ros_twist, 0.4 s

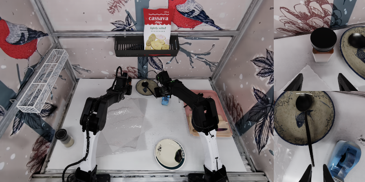R 521 -93 88, 47 16 -87, 24 -97 -5, 21. L 590 139 80, 77 -16 -61, -21 -98 0, 62. Camera -120 63 887, 64 0 -77, -1 -100 0

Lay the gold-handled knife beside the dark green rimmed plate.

right_twist: {linear: {x: -0.094, y: -0.110, z: -0.005}, angular: {x: 0.08, y: 0.16, z: -0.65}}
right_gripper: {position: 0.022}
left_twist: {linear: {x: -0.094, y: 0.078, z: 0.054}, angular: {x: 0.00, y: 0.01, z: 0.00}}
left_gripper: {position: 0.062}
